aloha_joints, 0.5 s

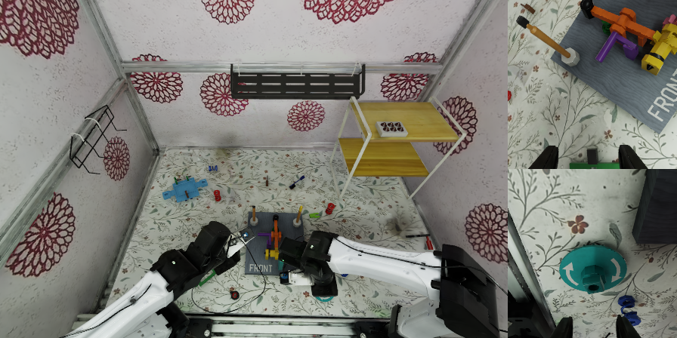R joints 62 93 62 -72 6 -27, 122 -120 83, 1 -27 -96, 100 -1 1, 36. L joints -39 50 33 -33 -5 25, 210 153 139, 56 -34 -75, -78 -52 -35, 44. Camera -74 76 833, 65 2 -76, 2 -100 -1
[-0.686, 0.871, 0.576, -0.576, -0.091, 0.440, 0.48, 1.081, 1.630, 1.078, -1.260, 0.113, -0.473, 0.39]

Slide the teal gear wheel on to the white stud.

[-0.686, 0.871, 0.574, -0.576, -0.091, 0.440, 0.46, 1.210, 1.704, 1.118, -1.310, 0.239, -0.671, 0.39]
